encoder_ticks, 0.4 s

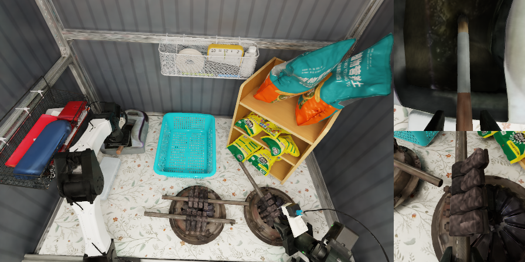R joints -40 25 28 -71 -45 -55, 150 -270 133, 65 39 -65, 46 -89 -7, 16. L joints 8 122 103 -54 -6 4, 475 389 92, 27 14 -95, 11 -99 -11, 35. Camera -47 17 871, 62 2 -78, 6 -100 2
1589,2330,2368,1243,1531,1417,16,2140,3433,3219,1431,1976,2092,35

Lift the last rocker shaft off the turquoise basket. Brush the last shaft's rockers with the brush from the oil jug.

1603,2318,2341,1280,1552,1431,0,2132,3408,3245,1404,1967,2090,36
